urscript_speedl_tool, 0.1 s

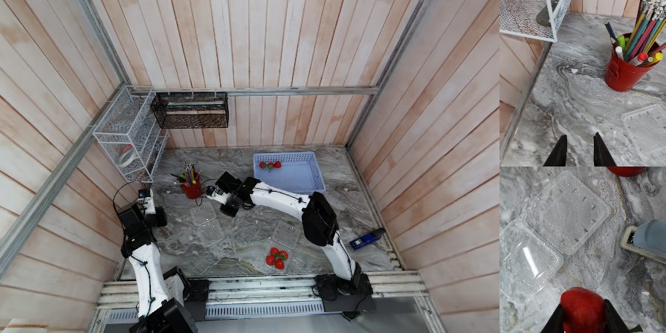R -106 794 411, -41 90 15, 35 0 93, 34. L -370 728 374, -16 59 79, 98 0 20, 26. Camera 900, 0 78 63, 100 1 0

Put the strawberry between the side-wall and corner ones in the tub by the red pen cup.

speedl(in_tool([0.047, -0.191, 0.083, 0.21, 0.04, -0.44]), a=5) # right
rq_move(171) # right
speedl(in_tool([0.000, 0.000, 0.000, 0.00, 0.00, 0.00]), a=5) # left
rq_move(188) # left
